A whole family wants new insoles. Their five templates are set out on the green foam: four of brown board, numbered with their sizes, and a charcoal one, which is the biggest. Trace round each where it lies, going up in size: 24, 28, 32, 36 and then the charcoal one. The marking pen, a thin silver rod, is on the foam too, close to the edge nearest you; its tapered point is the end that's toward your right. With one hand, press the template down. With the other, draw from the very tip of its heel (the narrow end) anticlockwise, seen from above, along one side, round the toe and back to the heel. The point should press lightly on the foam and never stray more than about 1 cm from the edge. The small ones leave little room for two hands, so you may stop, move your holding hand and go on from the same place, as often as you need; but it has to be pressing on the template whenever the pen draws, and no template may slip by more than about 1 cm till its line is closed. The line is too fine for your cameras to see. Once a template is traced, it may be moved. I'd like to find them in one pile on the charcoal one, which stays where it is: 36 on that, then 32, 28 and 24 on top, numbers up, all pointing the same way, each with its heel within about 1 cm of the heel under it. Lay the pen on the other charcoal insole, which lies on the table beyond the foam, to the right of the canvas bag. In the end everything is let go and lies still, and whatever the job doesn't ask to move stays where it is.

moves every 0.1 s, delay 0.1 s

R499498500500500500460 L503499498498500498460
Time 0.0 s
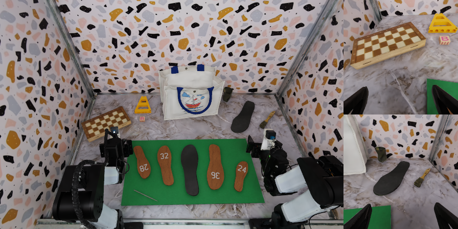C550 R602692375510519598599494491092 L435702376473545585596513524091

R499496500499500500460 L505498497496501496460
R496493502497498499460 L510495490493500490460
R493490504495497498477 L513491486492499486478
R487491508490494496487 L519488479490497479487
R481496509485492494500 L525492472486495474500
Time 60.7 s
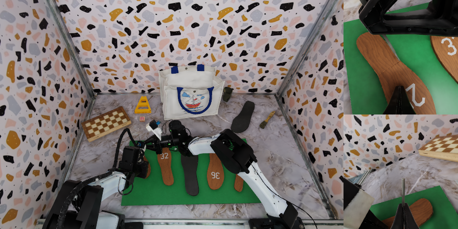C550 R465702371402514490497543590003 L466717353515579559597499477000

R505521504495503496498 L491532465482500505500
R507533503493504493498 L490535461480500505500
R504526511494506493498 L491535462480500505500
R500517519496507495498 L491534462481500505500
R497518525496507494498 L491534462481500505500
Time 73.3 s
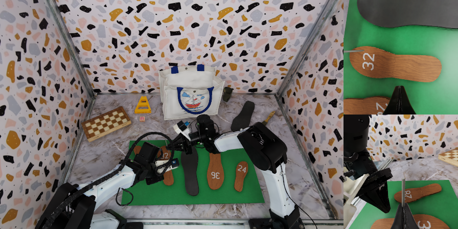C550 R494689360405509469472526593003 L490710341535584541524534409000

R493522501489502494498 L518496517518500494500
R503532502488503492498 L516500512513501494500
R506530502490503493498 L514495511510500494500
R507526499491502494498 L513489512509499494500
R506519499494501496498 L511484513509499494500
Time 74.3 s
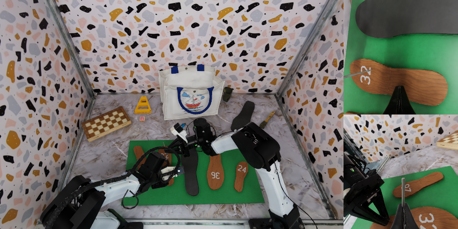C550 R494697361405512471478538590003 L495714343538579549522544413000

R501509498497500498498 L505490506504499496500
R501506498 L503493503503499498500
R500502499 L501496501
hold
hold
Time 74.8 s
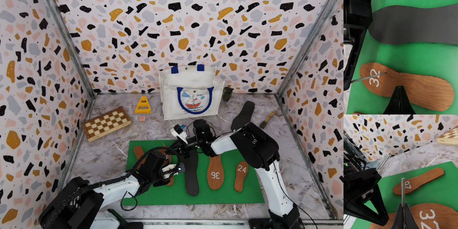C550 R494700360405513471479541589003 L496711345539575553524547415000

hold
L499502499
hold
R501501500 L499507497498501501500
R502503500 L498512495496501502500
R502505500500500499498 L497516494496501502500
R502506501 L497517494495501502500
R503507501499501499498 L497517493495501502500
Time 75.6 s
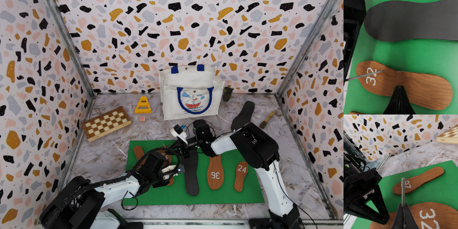C550 R494700360405514471479542588003 L495714344538577551524545414000

R503508502 L497514494496501502500
R503508502499501499498 L494517489494501504500
R503507502 L490521484491501506500
R503505502 L486525479488501508500
R503505502500501499498 L481532472485501510500
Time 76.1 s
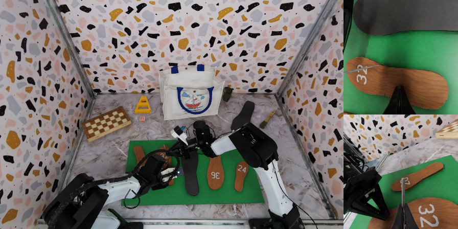C550 R495703360405515471480544588003 L494717342537579549523544413000

R505512502498502497498 L478534469483501511500
R506519502497503495498 L476537466482501512500
R505515511499505497498 L476536466482501512500
R503507520501506498498 L477536466482501512500
R505507529501508498498 L477536466482501512500
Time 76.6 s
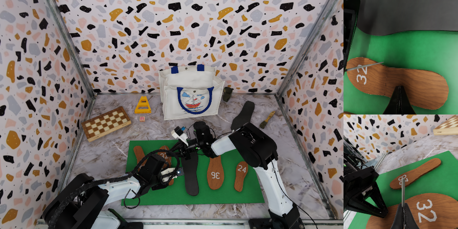C550 R495705361405516472483546587003 L494717342537579549523544413000

R506508537501509498498 L477536466482501512500
R504508542500510498498 L477536466482501512500
R501508542500509498498 L477536466482501512500
R497509541499508497498 L476536467482501512500
R494509540499508497498 L476536467482501512500
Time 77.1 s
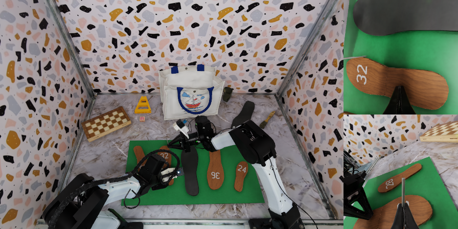C550 R496705373403516480489546588002 L494717342537579549523544413000

R492510536499507497498 L477536466482501512500
R490510532499505497498 L478536466482501512500
R487510523499503498498 L477536466482501512500
R483510515499502498498 L476536467482501512500
R482511507498500497498 L476536467482501512500
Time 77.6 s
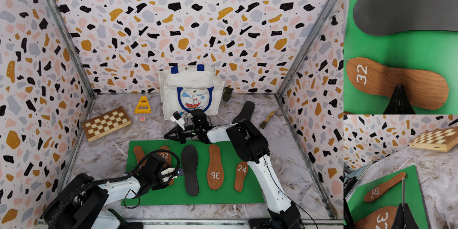C550 R492705385403516484493545589002 L494717342537579549523544413000

R482511504497500497498 L477536466482501512500
R479511498497498497498 L478536466482501512500
R477512493497497497498 L477536466482501512500
R475512487498496498498 L477536466482501512500
R475512482498495498498 L477536466482501512500
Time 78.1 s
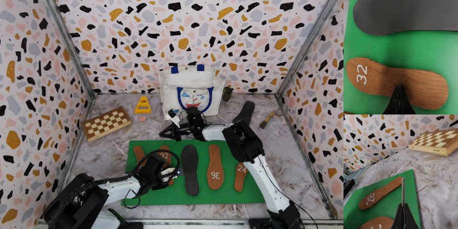C550 R485705387403516482491546588002 L494717342537579549523544413000

R477508477499495498498 L477536466482501512500
R480504473500494499498 L476536467482501512500
R483504467500493499498 L476536467482501512500
R486503462500492500498 L477536466482501512500
R490504458500491500498 L478536466482501512500
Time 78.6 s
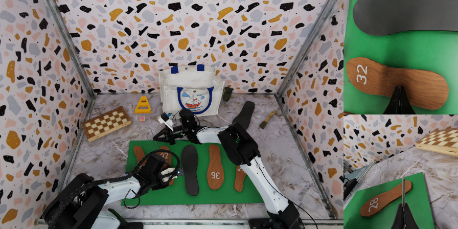C550 R478705380404515476485544588002 L494717342537579549523544413000

R492504454499491499498 L477536466482501512500
R496504451499490499498 L476536467482501512500
R501504450499490498498 L476536466482501512500
R506503450499490498498 L477536466482501512500
R510504451498490499498 L477536466482501512500
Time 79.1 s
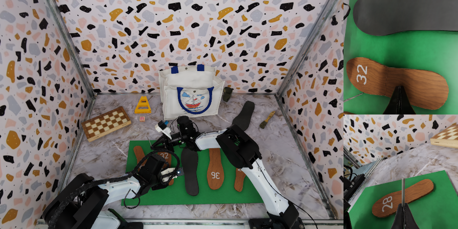C550 R477705368406515470479543588003 L494717342537579549523544413000

R511504454498491499498 L477536466482501512500
R511503456498491499498 L477536466482501512500
R507504461498492498498 L477536466482501512500
R504504465498492498498 L477536466482501512500
R502505474498494497498 L476536467482501512500
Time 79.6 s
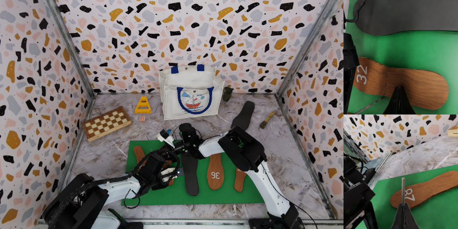C550 R481705355408515465474544586003 L494717342537579549523544413000

R502506479497495497498 L476536467482501512500
R501494485499495499498 L477536466482501512500
R499483489501495502498 L478536466482501512500
R500477489501496502498 L495510489494501503500
R500471490501496501498 L511484512506501494500
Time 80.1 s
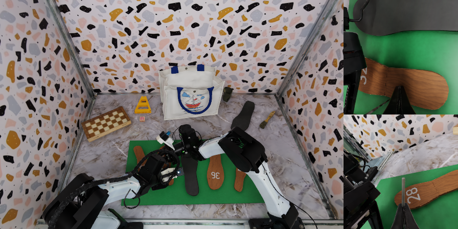C550 R481705353408516463473545585003 L494717342537579549523544413000

R501465494503498503498 L513476514507501494500
R500459500507499506498 L514470516508501493500
R504457504512501510498 L508466511504500493500
R508459507515503512498 L502467505499499494500
R515456512520508514498 L490470496488497494500
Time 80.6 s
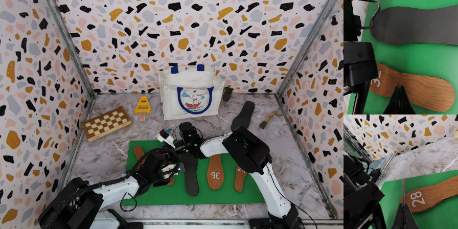C550 R481699352408515463473544586003 L496710345541574554525548416000

R520450521524514516498 L480474489478494494500
R526451524524520516498 L471477490464486491500
R530454523523523515498 L467480489453480488500
R522466508524520515498 L474488493442474486500
R513475497525515515498 L483496493434472485500
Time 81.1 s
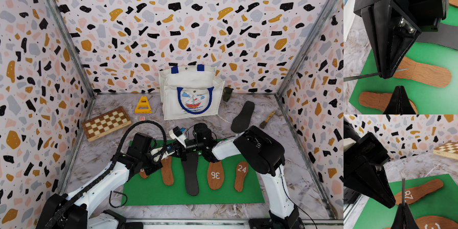C550 R492693356402512484488527595003 L486696350541581543547522414000

R498474488530507517498 L498506497432470484500
R487468482534501518498 L506508502433467485500
R480470479533495517498 L514509506442467485500
R481482478529492514498 L518509511450466486500
R482491488522494510498 L519508512463471487500
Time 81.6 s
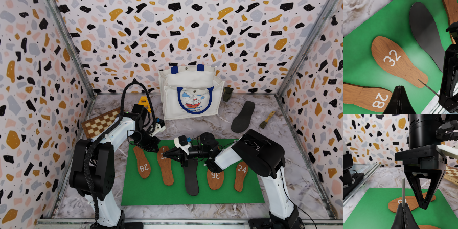C550 R491689351401501490490499599003 L486699361547588499575460447000

R483492496517497508498 L520508515472476487500
R482493509507505505498 L517514511483484488500
R481496519499512502498 L514519507491490488500
R486510513493513498498 L509525500494494490500
R492522505490511494498 L506531494494497492500
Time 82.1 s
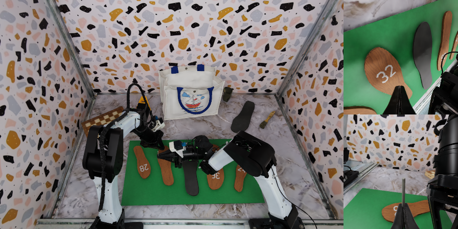C550 R485691351400499492492489599003 L492704366558581492578442477000

R498524498492506494498 L504525495493498494500
R501521495494502495498 L502515497494498495500
R500511497497501497498 L502506499496498495500
R499504498 L501502497496499496500
R499500498 L500503495495499496500
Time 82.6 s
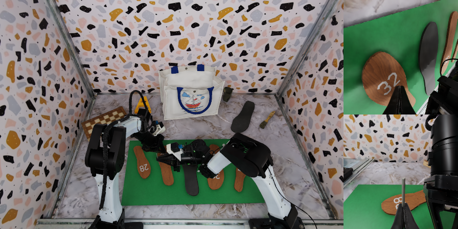C550 R485698351400505498498497600003 L493711366561579491576439479000

R499499497 L499502494494499497500
R499498497 L499503494495499498500
R499498498 L500503494495500499500
R498497498 L500502495497500499500
R499497498 L500501496
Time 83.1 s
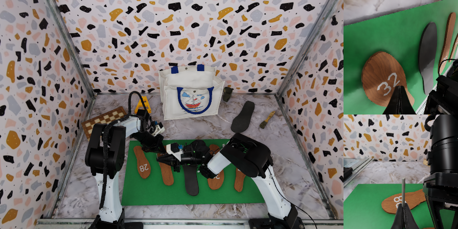C550 R485699351400506498498498600003 L493711366563577490575436482000

R499497499
R500497500
R500497500
R500497500
R500497500
R500497500
R500497500
R500498500 L498503501500500501500
R500499500 L497507501500501503500
R500501499 L496511500500501503500
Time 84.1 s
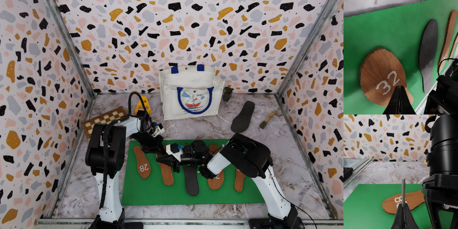C550 R485699351400505498498498600003 L493712365563577489575436483000

R500503498500499500498 L496515500500501504500
R500505497 L495517499500501505500
R499508496 L494517500500501506500
R499510496499498498498 L492518500500501507500
R500511496 L491519500500501508500
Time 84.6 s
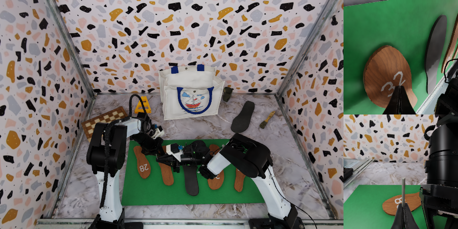C550 R484698350400504498498497600003 L492715363561578486576437485000

R500514496498498497498 L489520499500501509500
R500515496498498497498 L488520498500501509500
R502527494495499493498 L487521498500501510500
R503539491492498490498 L487523497499501510500
R504530485494496492498 L487523497499501510500
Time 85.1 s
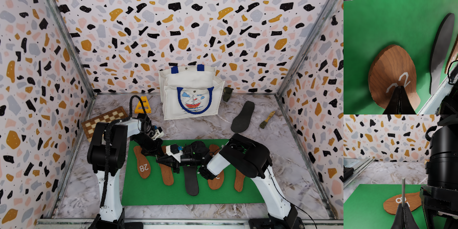C550 R484700350400506497497498600003 L492717363560579486577438485000

R503516480496494495498 L487522497499501510500
R504507475498493498498 L487522497499501510500
R506507469498492497498 L487522497499501510500
R507508463498491497498 L487522497499501510500
R508509460498490496498 L487522497499501510500
